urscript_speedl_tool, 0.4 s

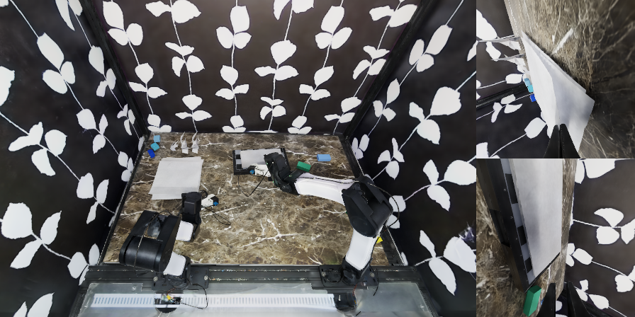R 170 764 579, 0 53 85, -5 -85 53, 12. L -202 838 450, -28 47 83, -3 87 -50, 1. Camera 885, 1 79 62, 100 -2 0

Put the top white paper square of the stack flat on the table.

speedl(in_tool([-0.010, -0.003, -0.076, 0.53, 0.02, 0.11]), a=5) # right
rq_move(205) # right
speedl(in_tool([-0.006, -0.084, -0.052, -0.01, 0.00, 0.00]), a=5) # left
rq_move(255) # left
